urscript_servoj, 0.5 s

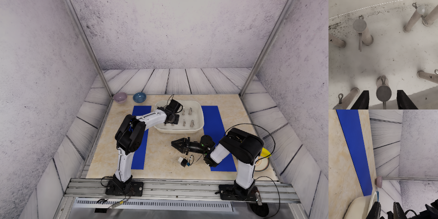R joints 43 109 24 84 -38 -89, 215 38 127, 17 99 -3, 2 3 100, 14. L joints -35 116 85 -29 -10 -18, 429 44 78, 52 -15 -84, -24 -97 2, 33. Camera -157 50 862, 65 6 -76, 4 -100 -4
servoj([0.7581, 1.9045, 0.4139, 1.4590, -0.6638, -1.5574]) # right
rq_move(214) # right
servoj([-0.6050, 2.0291, 1.4899, -0.4984, -0.1690, -0.3199]) # left
rq_move(157) # left

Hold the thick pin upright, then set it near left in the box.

rq_move(213) # right
servoj([-0.6049, 2.0388, 1.4807, -0.5358, -0.1676, -0.3195]) # left
rq_move(155) # left
